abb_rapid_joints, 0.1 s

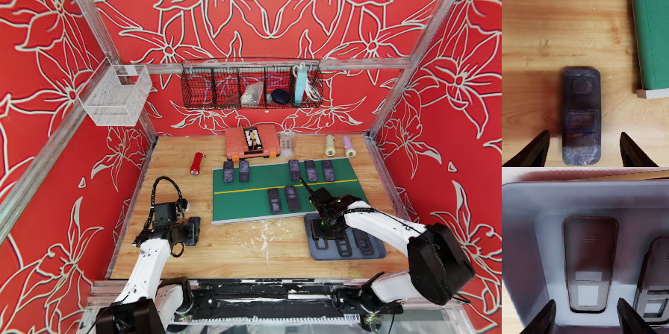R joints 31 86 49 -52 1 29, 207 -185 36, 3 2 -100, 2 -100 -2, 61. L joints 10 58 28 -34 9 8, 227 312 50, 44 -9 -89, -2 -100 9, 67. Camera -99 63 864, 61 2 -79, 0 -100 -2
T_ROB_R: MoveAbsJ [31.0,85.6,48.6,-51.9,1.2,29.2], vmax, fine, tool0;
T_ROB_R: g_MoveTo 60.7;
T_ROB_L: MoveAbsJ [9.5,58.0,27.6,-34.0,9.0,7.7], vmax, fine, tool0;
T_ROB_L: g_MoveTo 67.2;

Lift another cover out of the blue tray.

T_ROB_R: MoveAbsJ [31.4,87.8,46.0,-48.9,1.4,30.1], vmax, fine, tool0;
T_ROB_R: g_MoveTo 61.8;
T_ROB_L: g_MoveTo 68.2;
